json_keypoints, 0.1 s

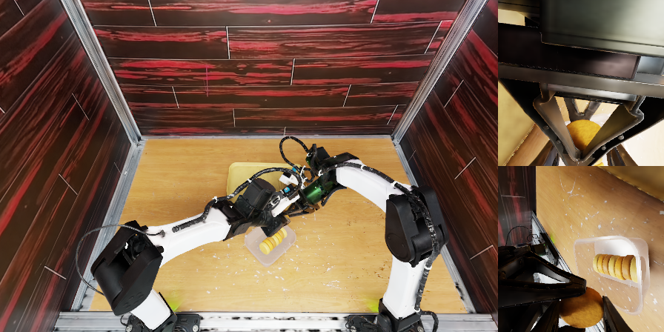R 290 -44 142, -28 74 -61, 29 -54 -79, 40. L 279 -32 143, 36 -62 -69, -86 -50 0, 41. Camera -116 57 885, 62 1 -78, 1 -100 -1
{"right": {"points": [323.5, -133.1, 215.3, 281.0, -27.9, 165.9, 298.6, -60.5, 118.2]}, "left": {"points": [235.8, 42.8, 225.8, 252.8, -47.5, 142.7, 305.3, -16.9, 142.5]}}

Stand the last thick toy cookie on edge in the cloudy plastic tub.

{"right": {"points": [323.5, -133.1, 215.3, 278.4, -23.0, 173.0, 301.2, -65.4, 111.1]}, "left": {"points": [235.8, 42.8, 225.8, 255.5, -45.9, 142.7, 302.6, -18.5, 142.5]}}
